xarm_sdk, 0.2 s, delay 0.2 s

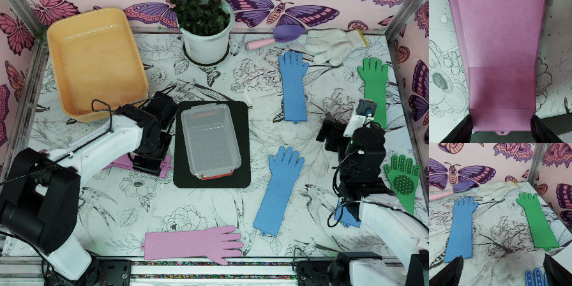R 365 -334 134, 90 -21 -38, -21 -98 4, 91. L 292 158 33, 4 2 -100, 97 -24 3, 65. Camera 5 5 864, 38 0 -93, 0 -100 1
right.set_servo_cartesian([365.1, -333.8, 134.1, 174.2, -67.3, -7.1])
right.set_gripper_position(850)
left.set_servo_cartesian([292.5, 158.5, 33.1, 178.1, -1.7, 76.0])
left.set_gripper_position(609)

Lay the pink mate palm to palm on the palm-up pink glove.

right.set_servo_cartesian([365.2, -333.8, 134.2, 174.2, -67.4, -7.1])
left.set_servo_cartesian([283.5, 153.7, 23.6, 180.3, 0.2, 76.8])
left.set_gripper_position(465)
